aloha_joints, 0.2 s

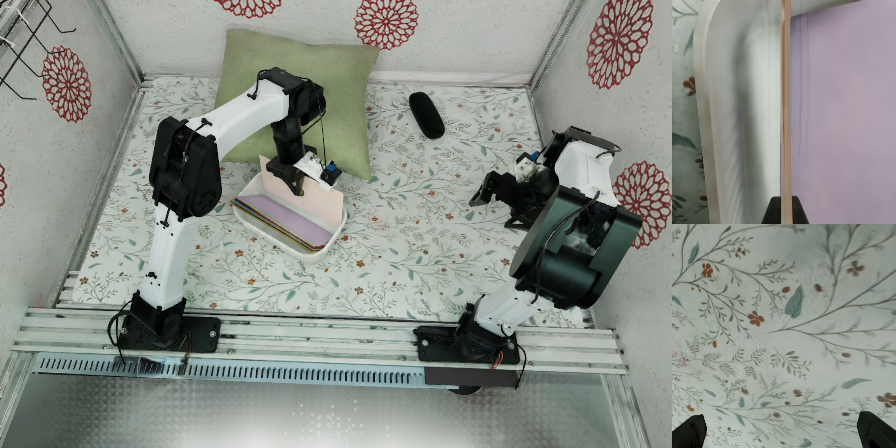R joints -26 89 65 -69 -22 -7, 256 -360 106, 14 34 -93, -32 -87 -37, 93. L joints -33 130 116 -88 13 87, 311 61 90, -28 -8 -96, -84 50 21, 1. Camera -191 -43 839, 49 2 -87, 4 -100 0
[-0.570, 2.273, 2.028, -1.539, 0.228, 1.527, 0.02, -0.459, 1.556, 1.135, -1.203, -0.384, -0.114, 0.99]

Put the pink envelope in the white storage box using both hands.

[-0.604, 2.328, 2.046, -1.533, 0.160, 1.489, 0.00, -0.459, 1.556, 1.135, -1.203, -0.384, -0.114, 1.00]
